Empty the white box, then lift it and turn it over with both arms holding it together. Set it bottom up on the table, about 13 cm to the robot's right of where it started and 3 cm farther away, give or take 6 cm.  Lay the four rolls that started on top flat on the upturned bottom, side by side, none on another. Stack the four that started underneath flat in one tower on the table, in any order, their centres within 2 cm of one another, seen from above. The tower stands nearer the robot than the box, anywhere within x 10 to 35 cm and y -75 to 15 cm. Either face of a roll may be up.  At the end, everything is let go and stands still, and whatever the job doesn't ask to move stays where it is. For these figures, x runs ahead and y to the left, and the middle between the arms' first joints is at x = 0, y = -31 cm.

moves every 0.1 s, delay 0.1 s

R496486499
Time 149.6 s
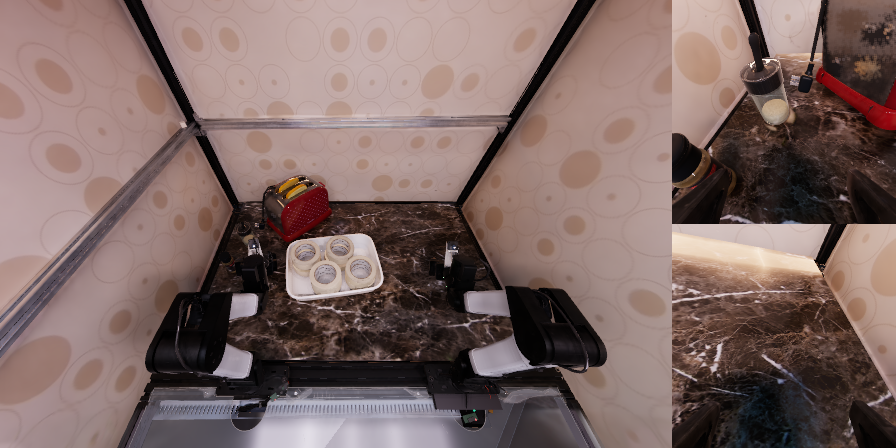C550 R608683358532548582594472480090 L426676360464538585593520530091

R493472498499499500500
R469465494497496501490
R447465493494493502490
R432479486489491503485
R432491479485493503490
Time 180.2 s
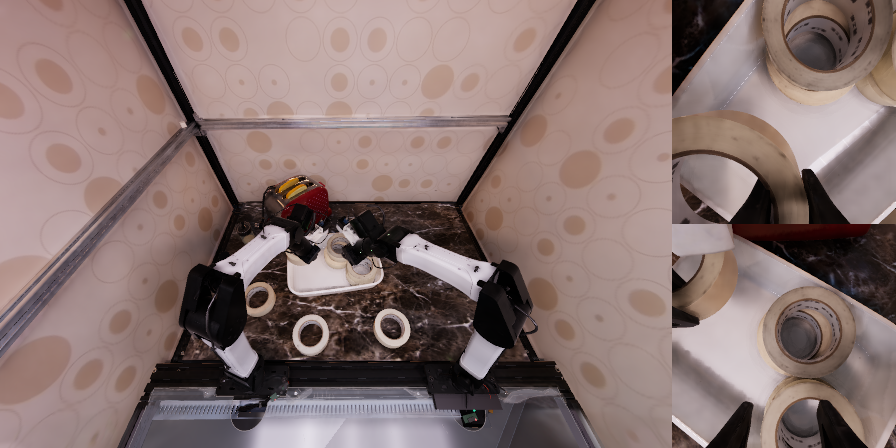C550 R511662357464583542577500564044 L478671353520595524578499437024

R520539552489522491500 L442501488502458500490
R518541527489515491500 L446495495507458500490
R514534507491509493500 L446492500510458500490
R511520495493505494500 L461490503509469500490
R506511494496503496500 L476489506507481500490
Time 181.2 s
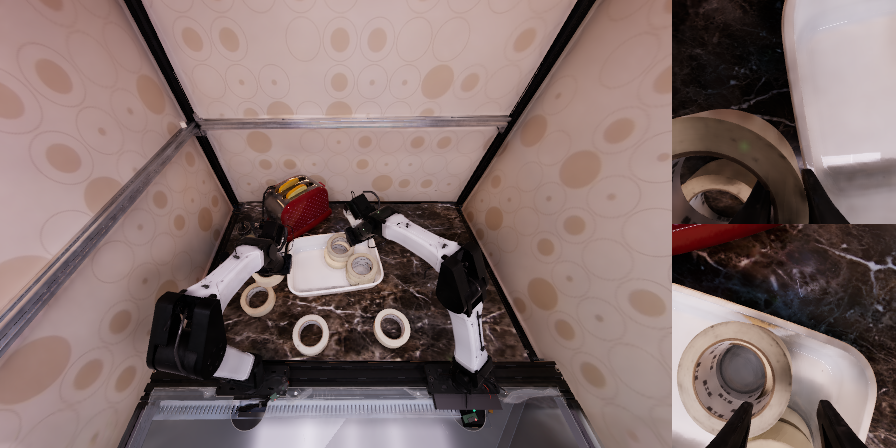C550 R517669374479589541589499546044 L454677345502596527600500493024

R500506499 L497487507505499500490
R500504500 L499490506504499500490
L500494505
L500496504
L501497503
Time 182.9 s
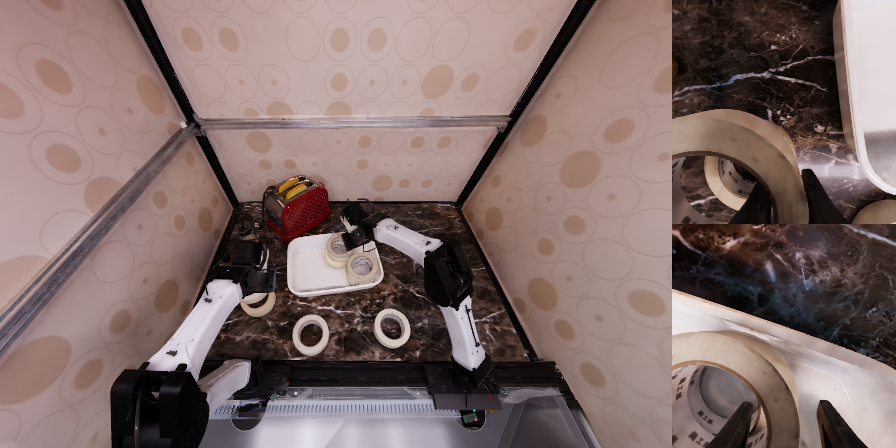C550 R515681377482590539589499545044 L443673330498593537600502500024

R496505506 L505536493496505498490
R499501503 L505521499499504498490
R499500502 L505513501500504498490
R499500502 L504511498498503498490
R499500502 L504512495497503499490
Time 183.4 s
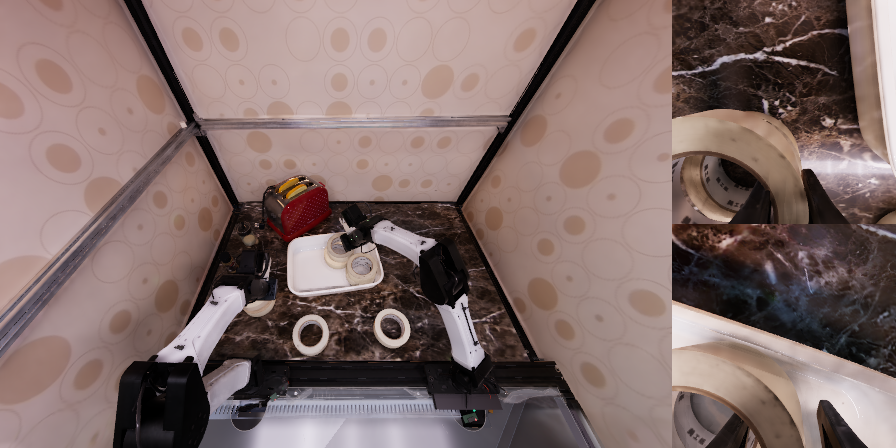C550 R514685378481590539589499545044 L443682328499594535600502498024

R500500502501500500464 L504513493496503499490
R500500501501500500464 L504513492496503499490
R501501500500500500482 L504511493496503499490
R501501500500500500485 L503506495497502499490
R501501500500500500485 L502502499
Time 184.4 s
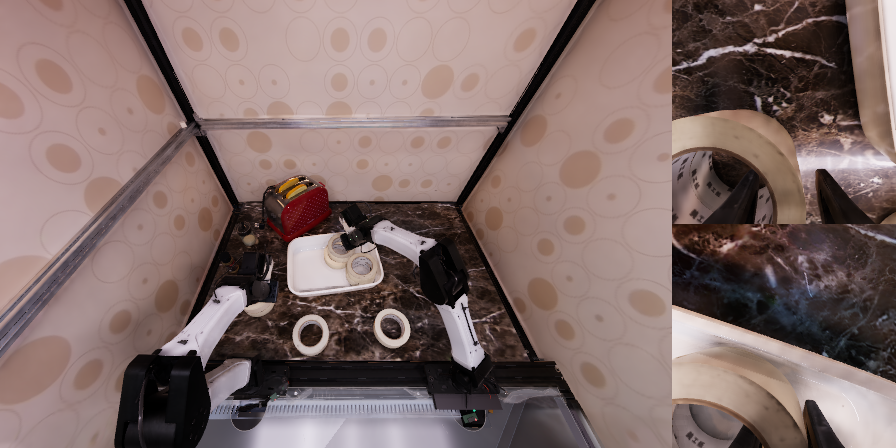C550 R513685379481590540589499545025 L444685327501595532600501495045

R514436501500502500490 L500474499
R527428504501505501490 L501447499
R551449500500508500490 L517440515500503500500
R572461501500512500490 L534449528500505500500
R581469502501514501490 L549483533495507500500
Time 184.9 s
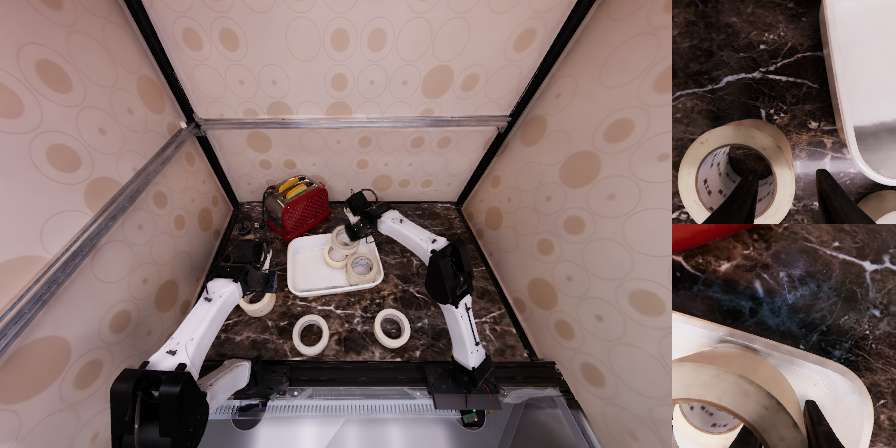C550 R521673380484591539591498541025 L447670332502593537600501492045

R579475504503514502490 L552506536493506501500
R571482506504512502490 L552512542495505502500
R567486507506511503490 L554508550500505501500
R564489509507511503490 L556502558503505500500
R563491510507511503490 L556502560504505500500
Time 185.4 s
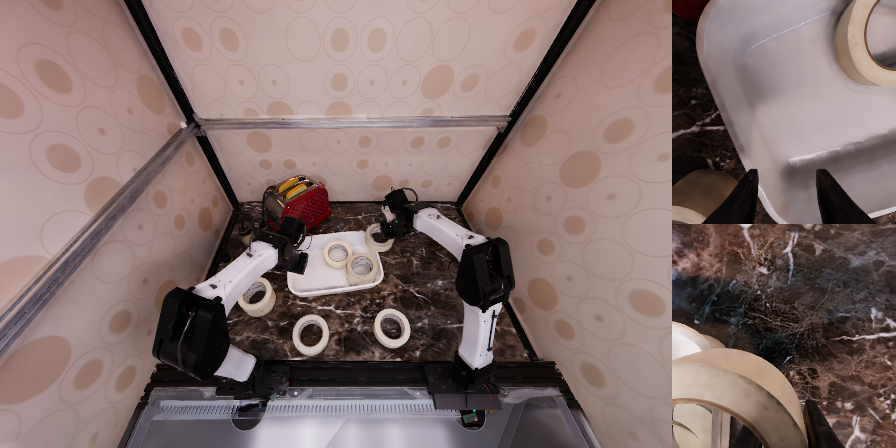C550 R552674381494592538597497522025 L468672345506596527597500477045

R563492513508511503490 L557503559503505500500
R563495514508511503490 L557506557503506500500
R562498513508510503490 L536504536502504501500
R560500513508510503490 L515503515
R559503514508509503490
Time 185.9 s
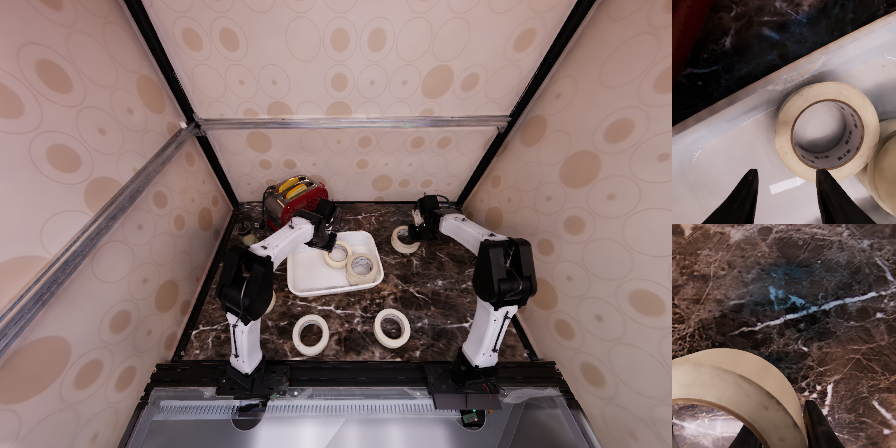C550 R585682383504592538600496501025 L493675368512594531594499466045

R559508514508509502490 L497499500
R537505512506505502490 L497498501
R515502509504501502490 L498498501
R497497507503498502490 L499499502
R489492507503496503490
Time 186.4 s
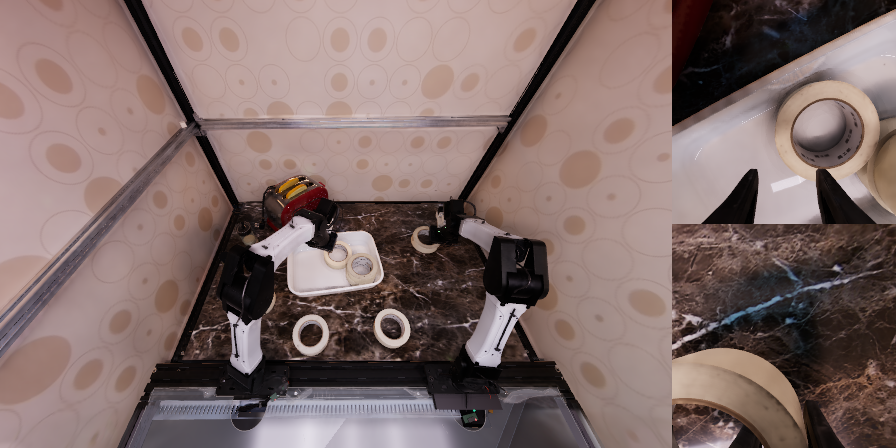C550 R605687386509591541599496487025 L492674368510595530594501466045

R491492506503497503490 L499502500
R493493505503498502490 L500502500
R494493504502498502490 L500502500
R496493504
R498494503
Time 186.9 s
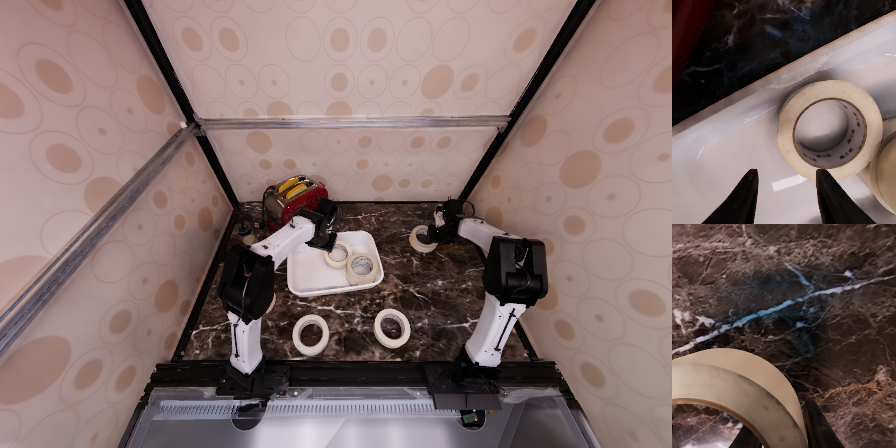C550 R603687386506590543599498490025 L492674368510595530594501467045

R500494502
R500494502
R501494502
R501494502
R501496501
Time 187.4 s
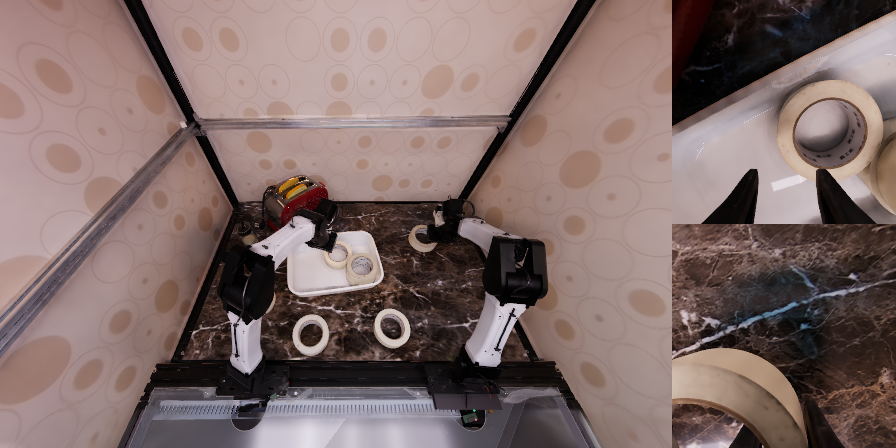C550 R603686387505590543600499491025 L492674368509595530594501467045

R500498499
R500499498
R501499498
hold
hold
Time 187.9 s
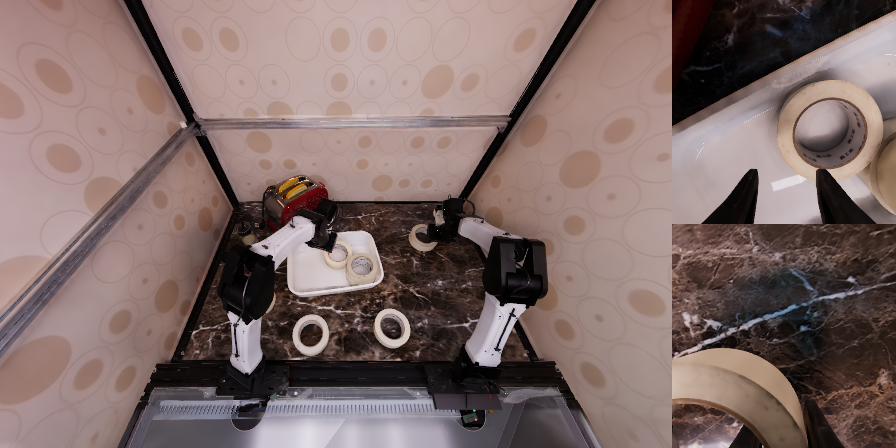C550 R603686387505590543600499491025 L492674368509595530594501467045

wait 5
R500509502 L502508503
R500520503 L504516506
R500528503 L506529510
R499536501 L507538511
R499540499 L507541512
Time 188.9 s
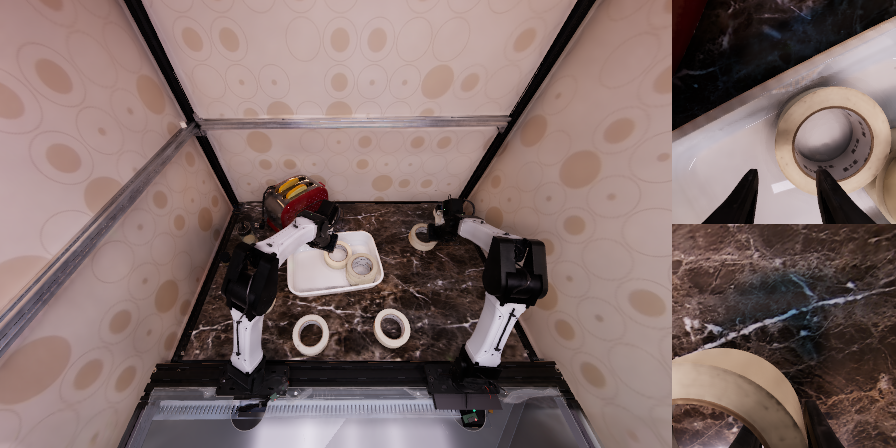C550 R603686388505589546600499490025 L493679371509595530594501467045

R499541498 L506541511
R499534498498500500521 L505533510
R499527498498500500521 L504526509
R499522498498500500515 L502515505
R499523496496500500500 L501509502
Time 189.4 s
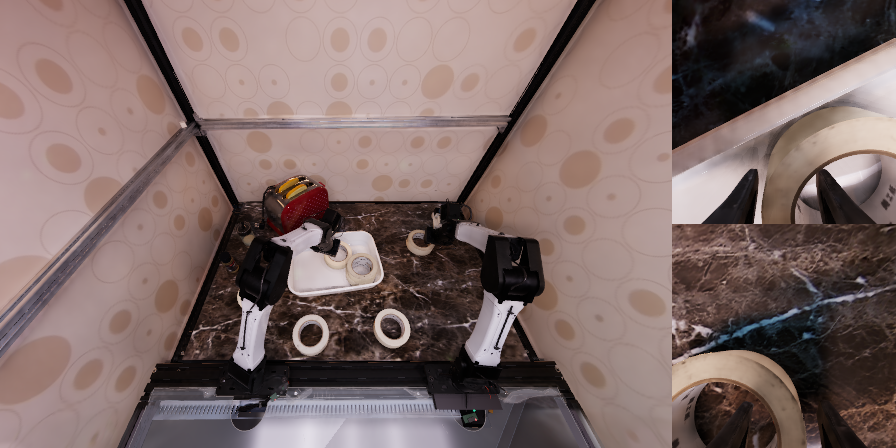C550 R603691389505588547600499490044 L495692374509595530594501467045

R499498493495500500500 L500505500
R499471493495500500500 L499505498
R492447490495499500500 L499505497
R486427489497497500500 L499505496
R463442474497491499500 L499505496498500500464
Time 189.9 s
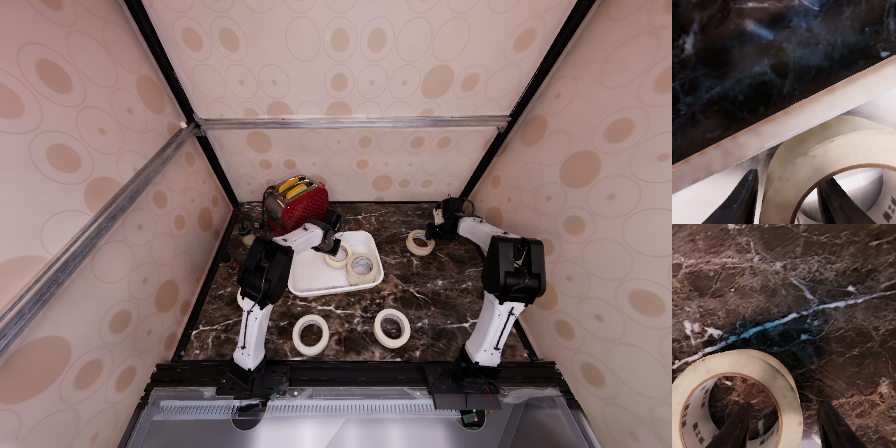C550 R602682389505589546600499491044 L496693376510594531594501467045

R444469459494486499500 L499504497498500500464
R430500447489483498500 L500502498499500500482
R428516444487482497500 L501500499499500499487
R433517447488482497500 L501473499500500500487
R437512450491483497500 L500446499500500500487
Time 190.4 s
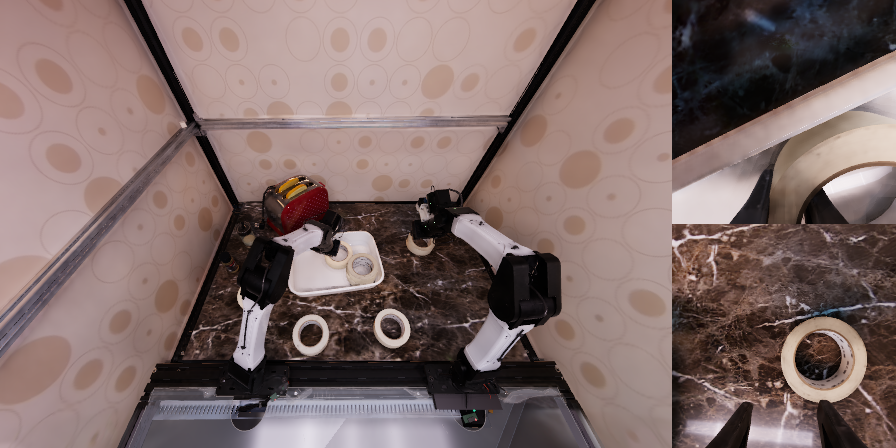C550 R577668377495589544599499513044 L495694375509595530594502467023

R438506453493484497500 L498421498500499499490
R437505453494484497500 L496402499502498498490
R438506453494485496500 L474413482503491498490
R441508453493485496500 L453432464502484498490
R442509453493486495500 L432458450500478499490
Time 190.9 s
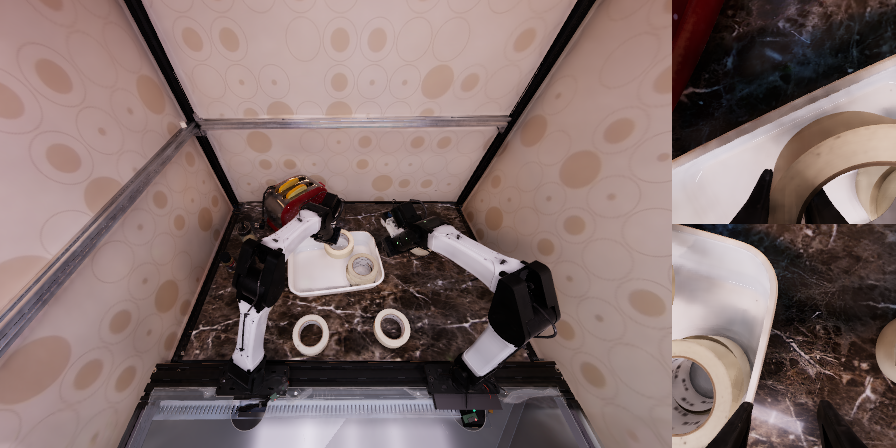C550 R546668359484592537591499541044 L493673374508595530595501470023

R443508454494486495500 L424476451500474500490
R441506457494486495500 L425484456502473501490
R439506461495486495500 L429485459504473500490
R462510475495493495500 L431482462507473500490
R488513487496499494500 L431480464508473500490
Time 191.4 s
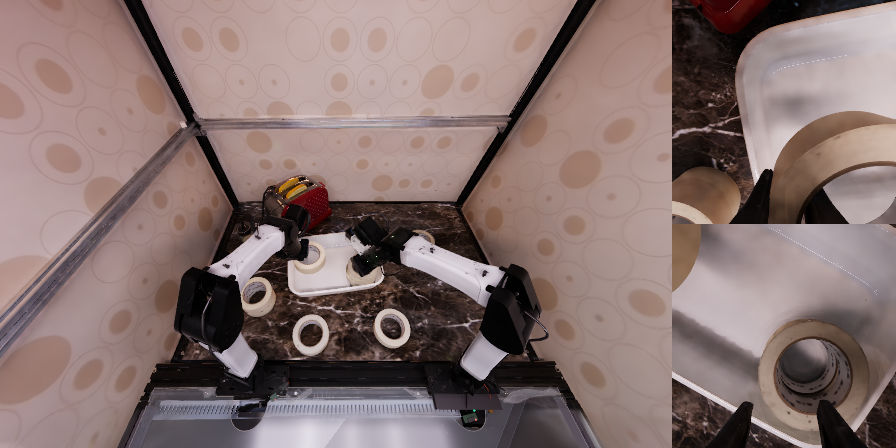C550 R518667341476593528577501563044 L464670352498597525600502501024

R506513496496503494500 L431481465508474501490
R511511503497504495500 L430484463507474501490
R509510503498504495500 L453487475505482502490
R508510502498503495500 L476488487504491502490
R506509502498503496500 L495490499504498502490
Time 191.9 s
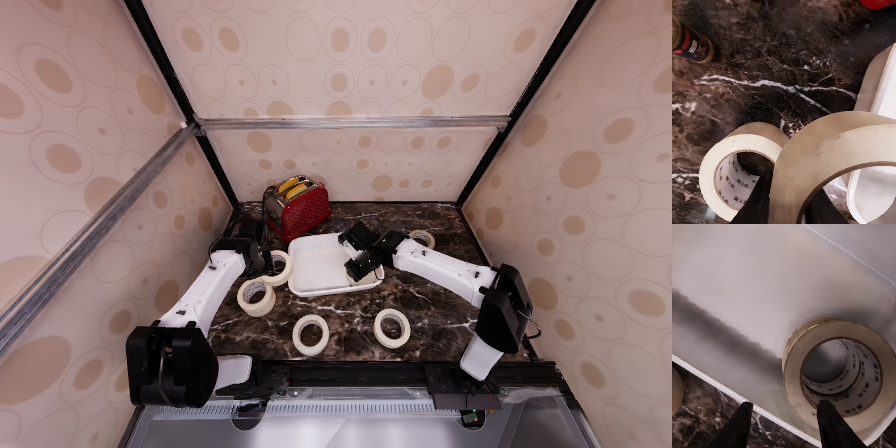C550 R516668338478594526576501564044 L439667338490596527594501533024

R504506501499502497500 L499491500503499501490
R502502501 L499491500503499501490
L499491500503499501490
L499491500503500501490
L499492500503500501490
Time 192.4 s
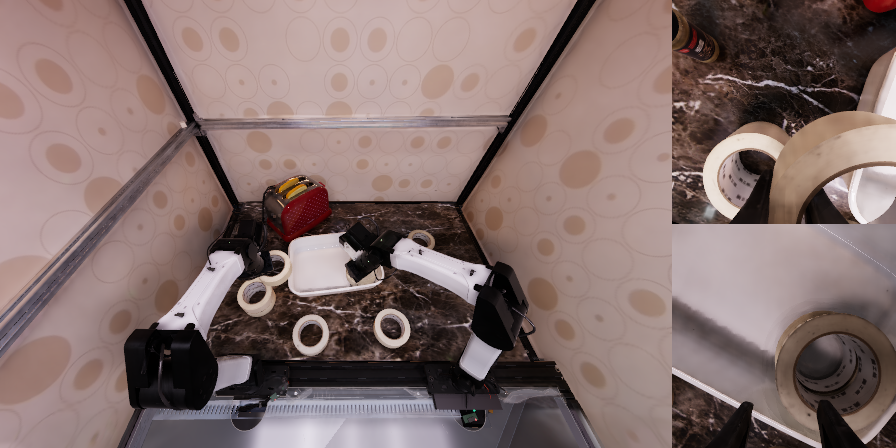C550 R517670339481595525578499563044 L438666338489596527594501534024

L499495501
L499497501
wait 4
R499509503 L490500492
R499518505 L480501483
R496531509 L466503468
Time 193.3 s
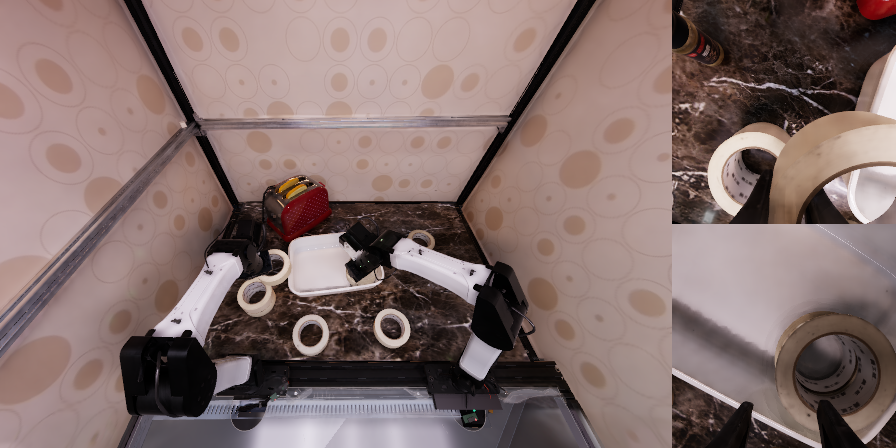C550 R517670339481595525578499563044 L438665338488595529594501534024

R496541510 L457507457
R495541510 L465518462498504499490
R494534509 L478528471498506498490
R494519507 L494535486498508497490
R497510504501498502500 L502534498500508497490
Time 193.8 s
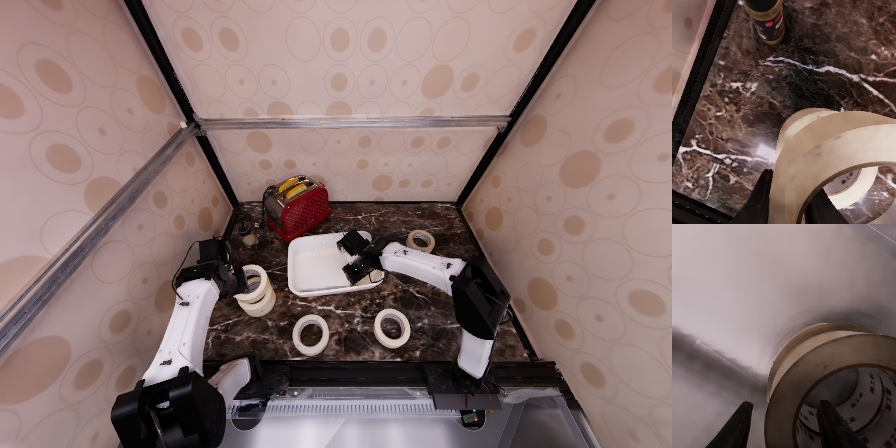C550 R515683342483595525579498562044 L421669323484595527592504540024

R499506501 L503524506503506498490
R501506499 L502518509504504498490
R501506498 L501512508504503498490
R502507497 L501509506502502498490
R502506497499499500464 L502507504501502498490
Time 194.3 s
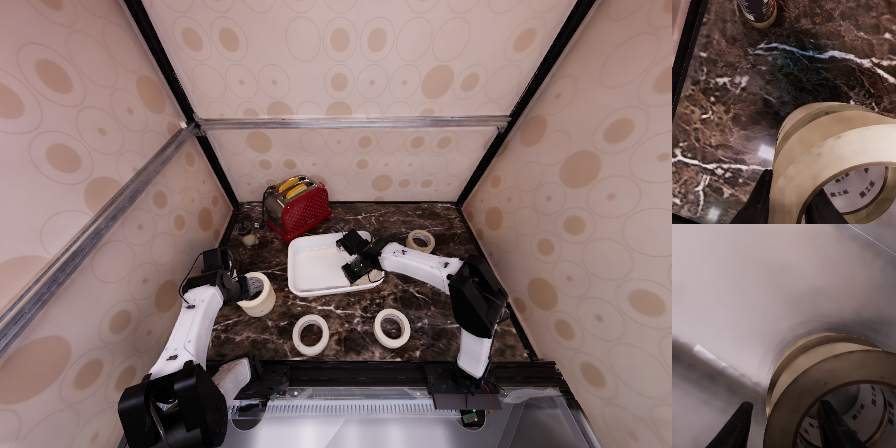C550 R515683344481595526578498562044 L421676322486595529594503535024

R501504497499499500464 L502507502501501497490
R500501499500499501482 L502507502500501497490
R499500500500500501486 L502507501500501497490
R500500500500500500486 L502506501
R500500500500500500486 L502504500
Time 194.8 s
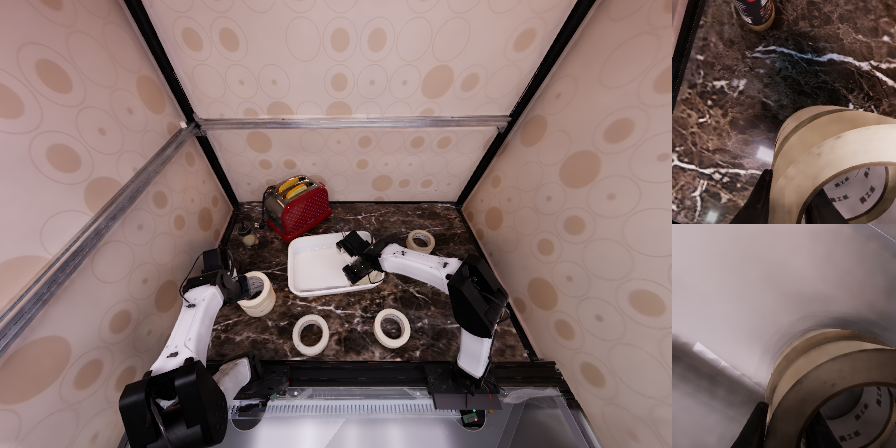C550 R515685343481595525578499563023 L421677323487595529594502535024

L501502500
R500499500
R501474500 L500501500500500500523
R500449500 L500501500500500500523
R509430501501503500490 L500501499500500500516
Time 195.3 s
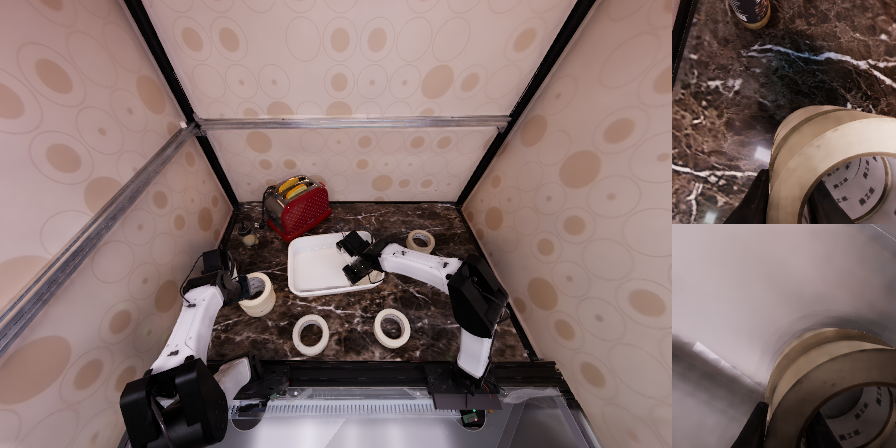C550 R515684343482595524578499563023 L421677323489595530594500534037

R516417504502505502490 L500501498
R543444503502511501490 L501476497
R564472503501516500490 L501451498
R577500503499519499490 L519442505499506501500
R577512505499520499490 L538448510500512501500
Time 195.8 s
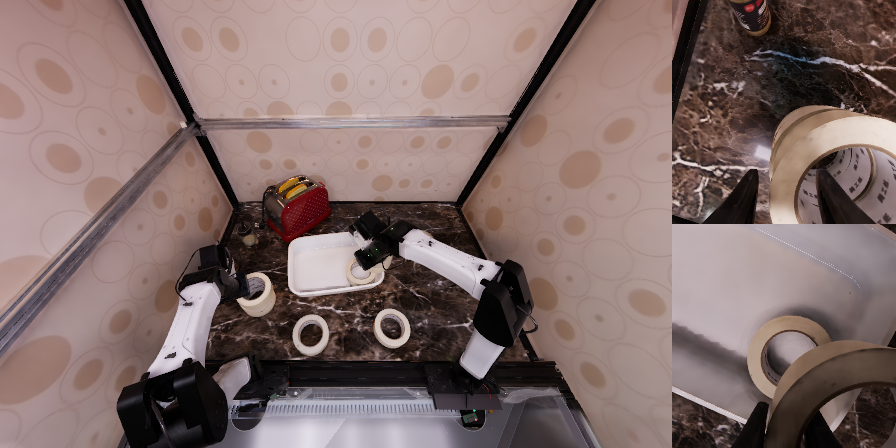C550 R528667346484595526584500554023 L421670325489594531594500534045

R569512510502520501490 L560479508496518500500
R564507513506519502490 L566501507494518500500
R562504516508518503490 L565510512495517501500
R563504518508518503490 L564510518498517502500
R564506519508518502490 L563506525502517502500
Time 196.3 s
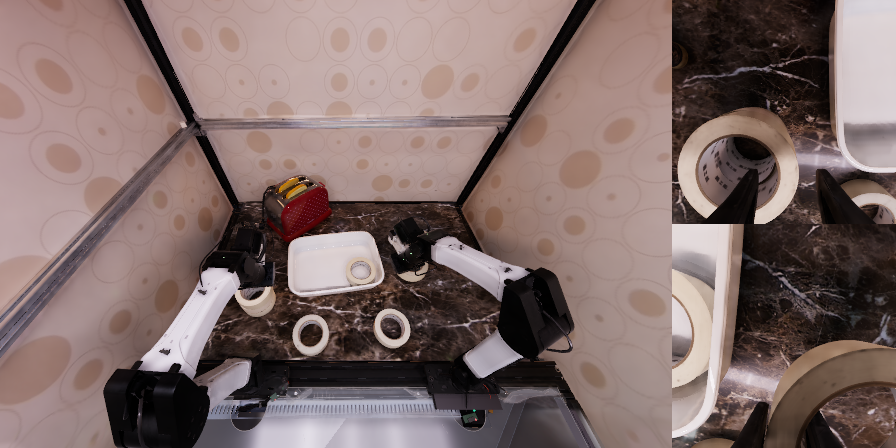C550 R560678347494597524596499528023 L447665330500596529600499503045

R563507519508517502490 L565502530504517501500
R563507518507516501490 L566501533505517500500
R563507519508516501490 L568502534505518500500
R540501516507509500490 L568502533505519500500
R517498512506503500490 L570503532505520500500
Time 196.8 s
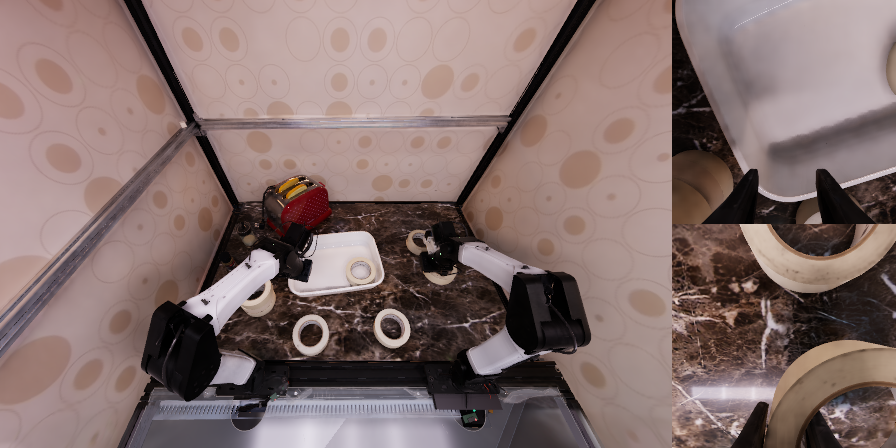C550 R589685351501596528600499499023 L475670338508596526597500474045

R498496509504498500490 L572503531505521499500
R494496507503497500490 L573504529504522499500
R495496505 L574505528504523499500
R495497504 L575505527503524499500
R496497503 L551502517502518499500
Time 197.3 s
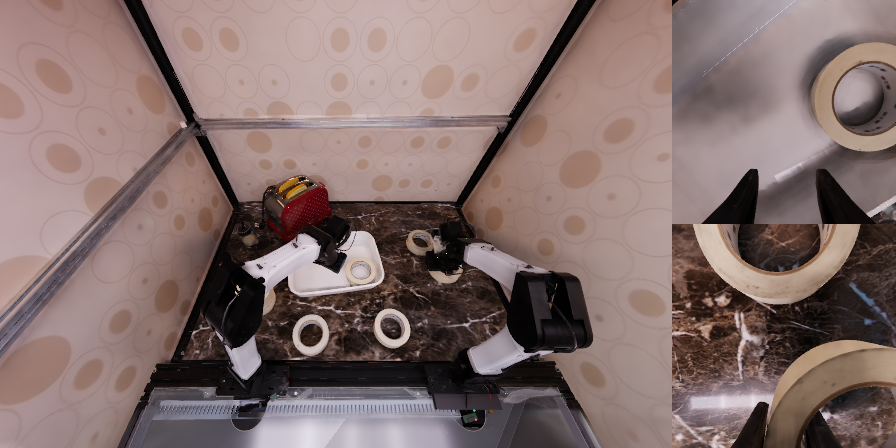C550 R592685353502595531600499498023 L503674349515595526585501448045

R498497503 L527499507501511500500
R499497503 L507497499500505501500
R500497502 L503496499
R500497502 L503496500
R500497502 L503496500
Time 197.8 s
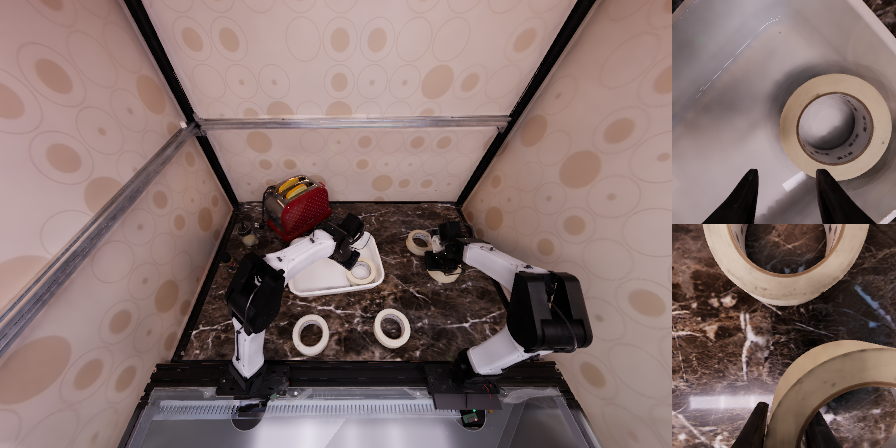C550 R591685353502595531600499499023 L513676352519595525579501438045

R500497502 L502497500
R500497502
R500497502 L499502499
R500497502 L500503499
R500498502
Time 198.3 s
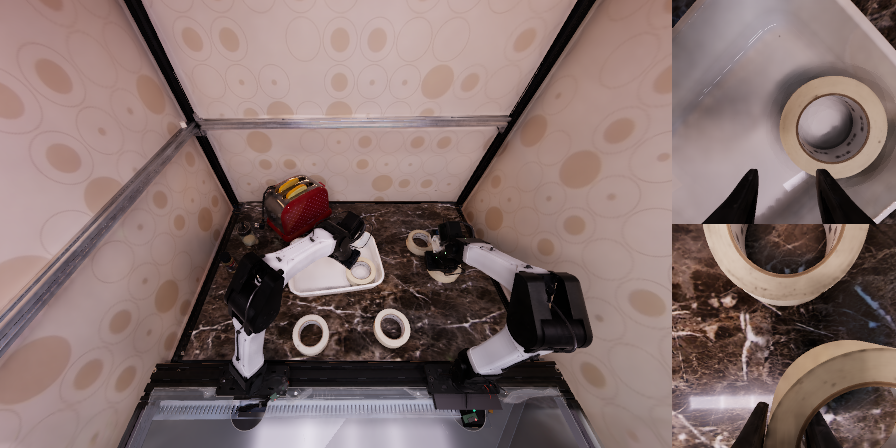C550 R591685353502595531600499499023 L513674352519595525578501438045

R500498501
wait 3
L504506502
L507512504
L512523507
L516529510
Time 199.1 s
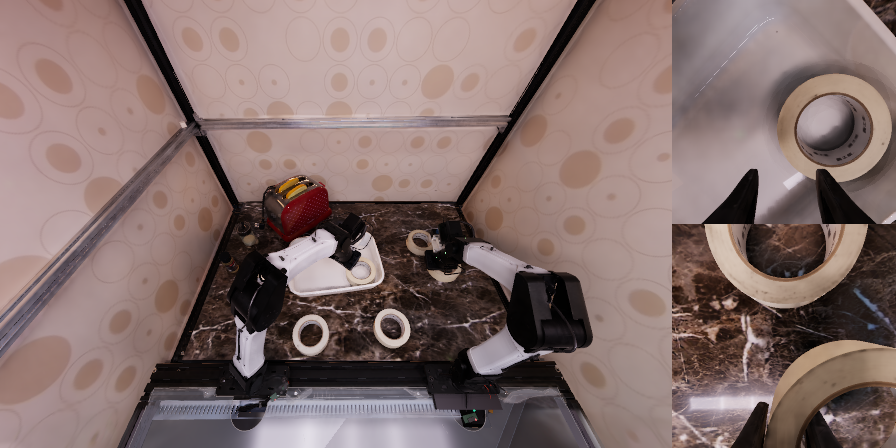C550 R591685354502595532600499499023 L513676352518595524578501437045

L516534513
L515536515502499498500
R500507500 L513531516503498497500
R500515500 L511528515503498497500
R500524501 L508516511503498497500
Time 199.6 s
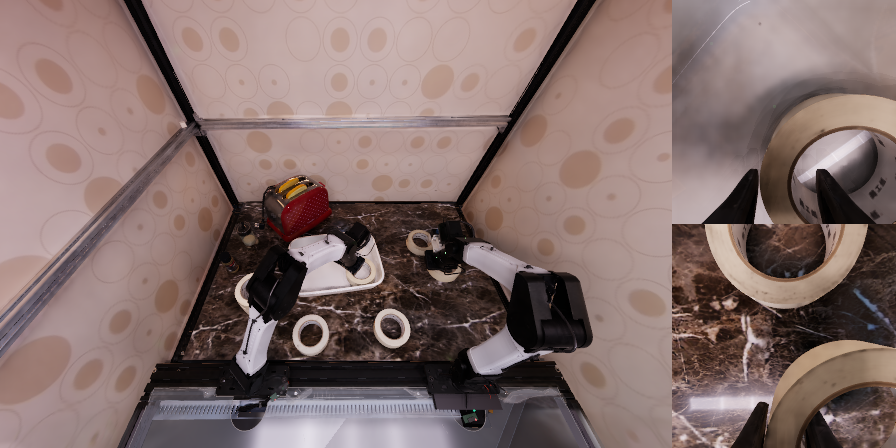C550 R591685354502595532600499499023 L518691355517596522577501436045

R500533498 L504507507502498498500
R500536495497500500490 L502501504502498498500
R500532494 L501500503
R500522496499500500522 L500500502
R500516497499500500522
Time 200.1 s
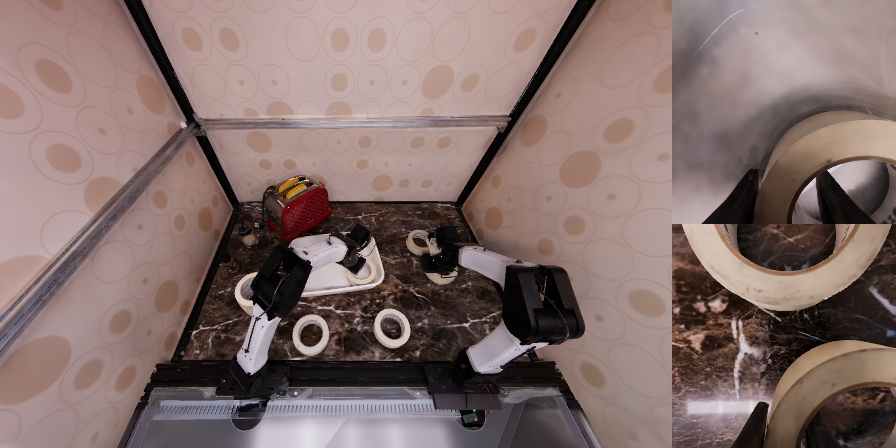C550 R591692355502594533600499499026 L520695357519595524577501436045

R501513495498500500517 L499501501500499499464
R501514492496500500500 L498502500500499500464
R500488490496500500500 L498502499499499500483
R500462490495500500500 L498502498499500500486
R480449495496498500500 L498474498499500500486
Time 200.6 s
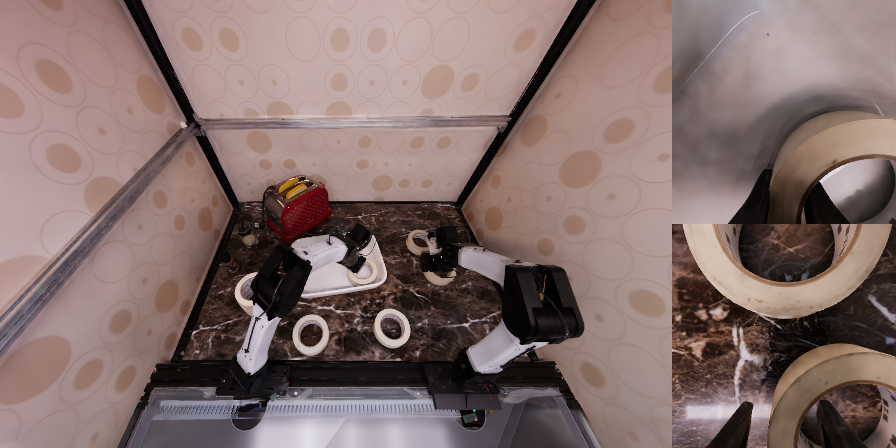C550 R591691356502594534600499499044 L520694358519595526578501437024

R460443501498497500500 L498448498499500500486
R438467499496495500500 L491424496499497500490
R430491494492495499500 L486404499502494498490
R432505495491497498500 L461414491503486498490
R434510500492499497500 L438434483503479499490
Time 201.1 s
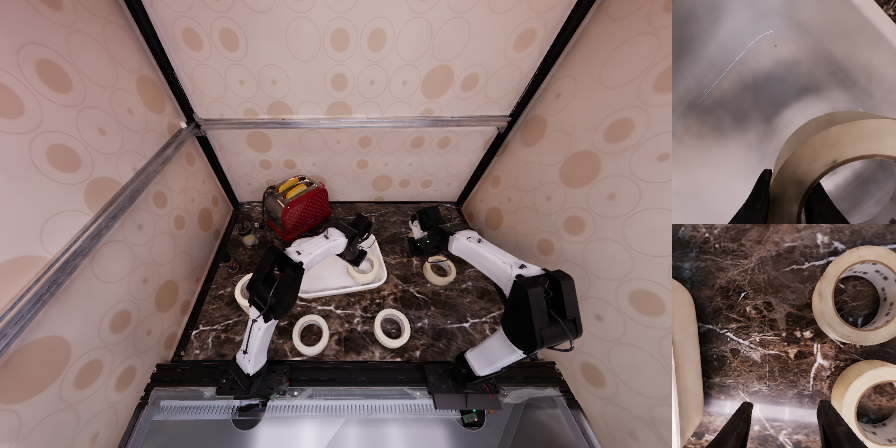C550 R568672360495593537599501512044 L519679357518595524579500439024

R435507505494499497500 L417460479500472500490
R434503508496499497500 L410475479499468502490
R461503504497502497500 L414479482501468501490
R488506498496504496500 L418476483503468500490
R509509494496506495500 L419473483504469500490
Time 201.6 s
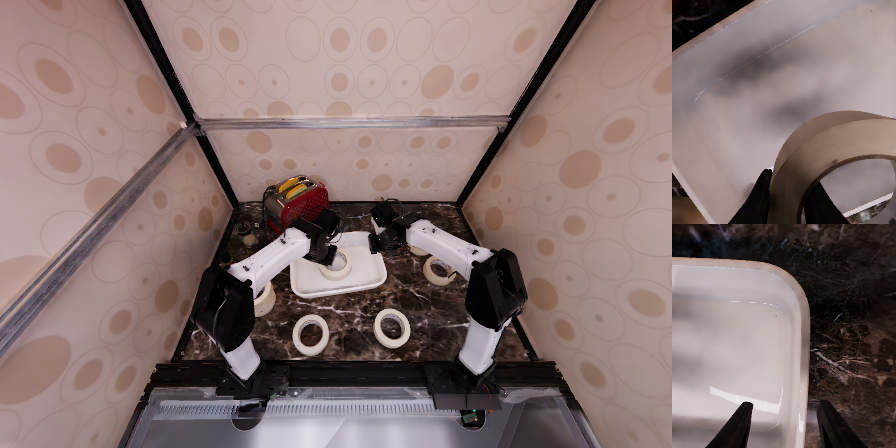C550 R538671363490593534598502521044 L488667349508596527595500470024

R515508498496506495500 L419473484504469500490
R512507500497504496500 L418476482503469501490
R511507500498504496500 L418479479502469501490
R509507500498503497500 L418480477501470502490
R505505499499502498500 L419480476501471502490
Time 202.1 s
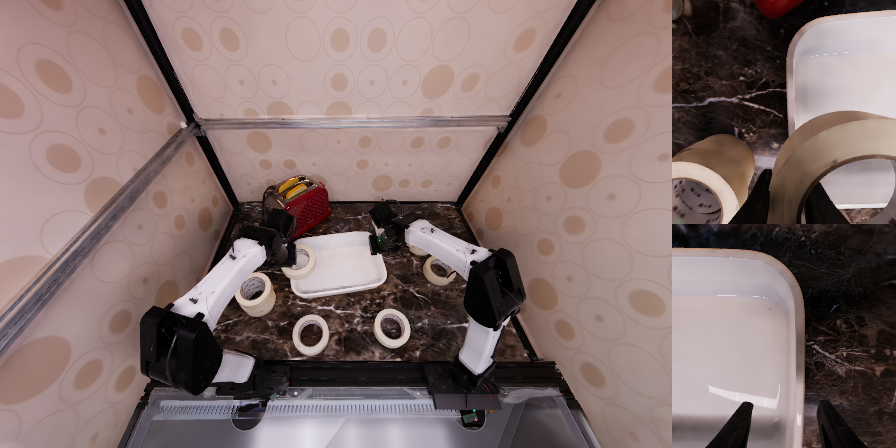C550 R540672363494594532599500517044 L456660343496595530599500513024

R502504499 L446484482501481502490
R501502499 L473489488501491502490
L494493493
L499494496
L499493497
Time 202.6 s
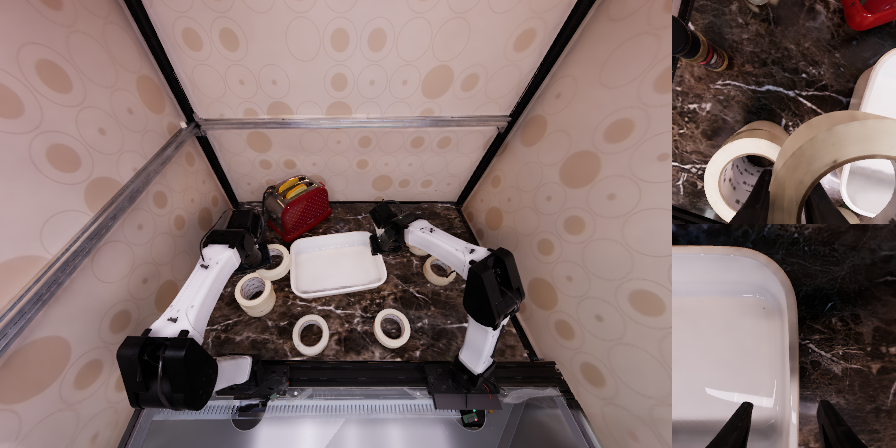C550 R541673363496595532599499516044 L439658339489595528594501534024

R500502499 L499492497
L499492498
L499493499
L499495500
L499497502
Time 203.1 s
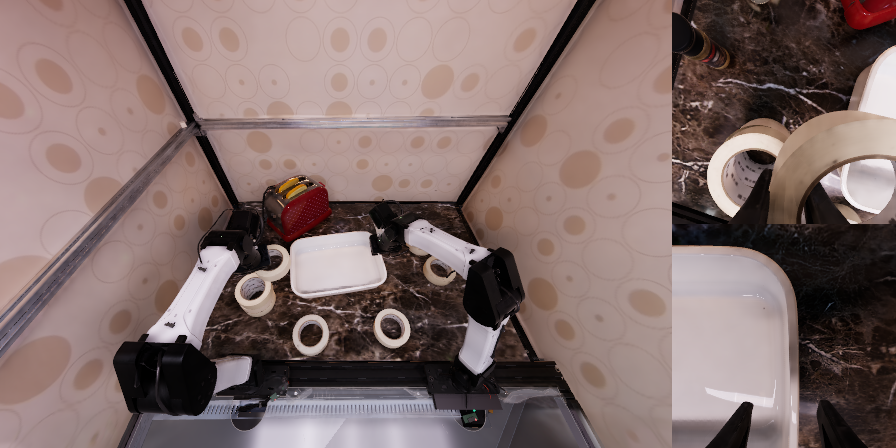C550 R541673363496595532599499516044 L438657338489595529594501534024

L500497502
L500497502
L500497502
L500497502
L500498502
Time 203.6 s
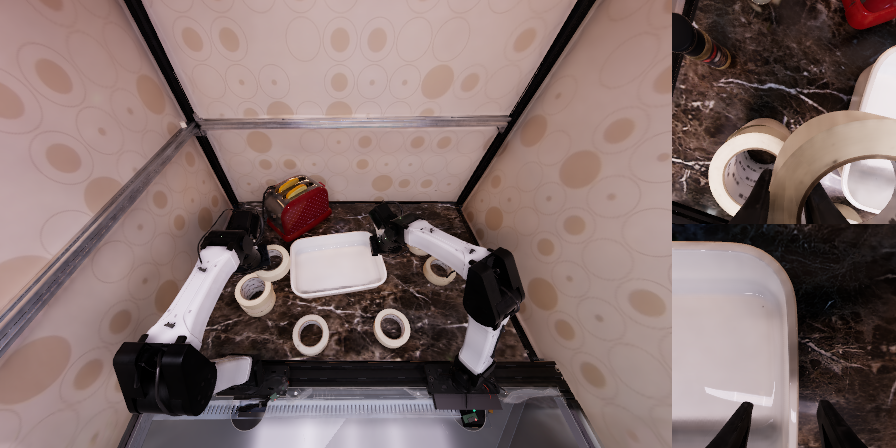C550 R541673362496595532599499516044 L438656338488595529594501534024

L500499502
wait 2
R501505503500499500500 L490500492
R503511505 L480501483
R504521508500498500500 L466504469
R504528511 L458509457
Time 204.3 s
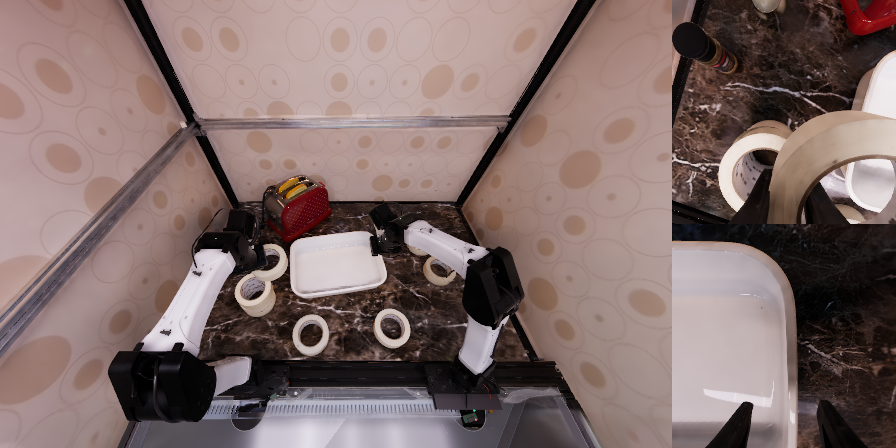C550 R541675363497595532599498515044 L434654336487594532594502534024

R500532513500497501500 L465522461497502498490
R496532515501497502500 L477531470496505497490
R493527514502497502500 L493538484496506496490
R493521513502498502500 L501536496498506496490
R493507509502498503460 L504528503501505497490
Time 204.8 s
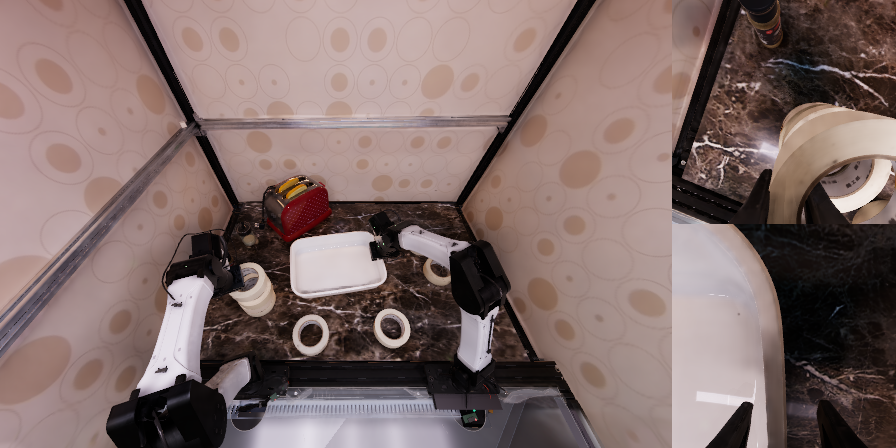C550 R543689367498595530599497516044 L421661322485595528593504536024

R495496504502498502460 L503522506503503497490
R496491502501498502477 L502515505503501497490
R502492501502498498494 L502510504502500497490
R521493498502498494495 L502507502502500497490
R539494495503497492500 L503507501501500497490
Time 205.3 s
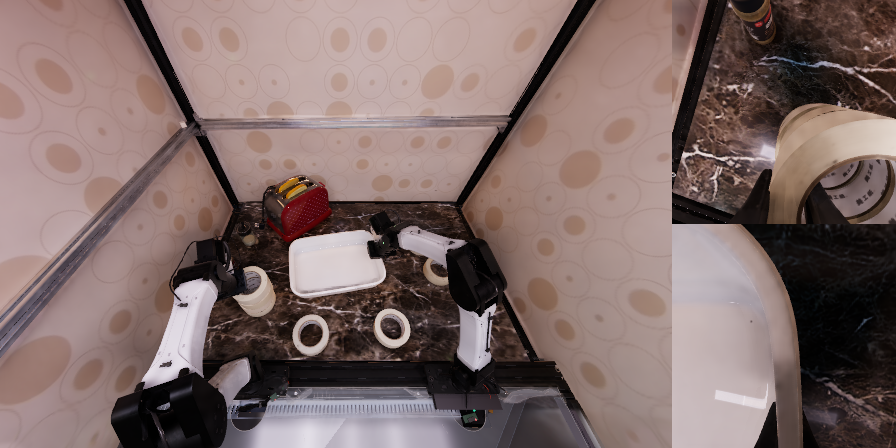C550 R539690368488595529598507516004 L421666323486595529594504533024

R550494492503495491500 L503507500500500497490
R556493493503492490500 L503508499500500497490
R555492494503491490497 L503507499500500497522
R551493494503489490497 L502506499500500498522
R545493493503489490497 L501502500500500499516
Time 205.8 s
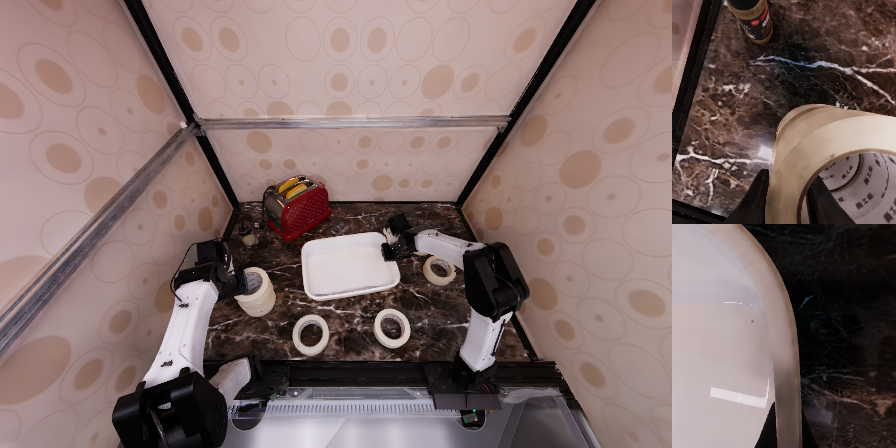C550 R552690366487595529598508517003 L422668324488595530594502533029

R540493494503489490497 L501502498
R528494496503490491497 L500475497
R519494498503491491497 L500448497
R512494499503492491540 L510432505500507501500
R511493499503493490540 L520434510500513501500
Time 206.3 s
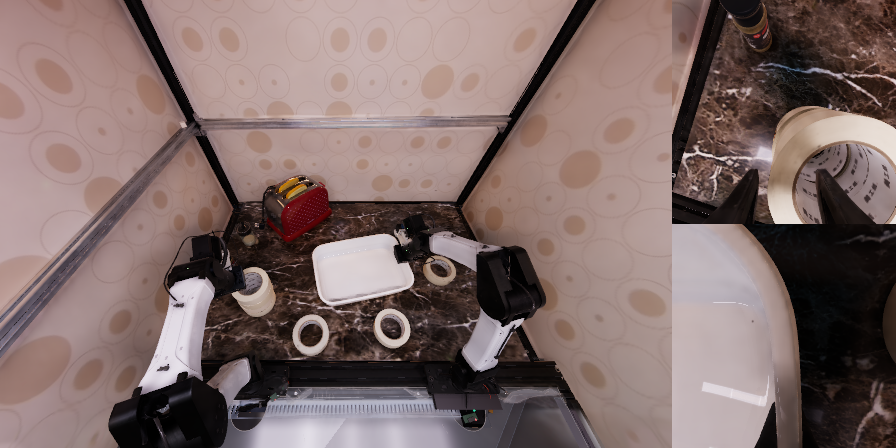C550 R564690364487595529597507522010 L422658325488593534594501533045

R508492499503495493528 L542478515496527502500
R504491499502497496500 L557513522494538503500
R501467499 L564534529495544504506
R499444500 L563537538500546505506
R491436508504487501500 L562534546505547506506
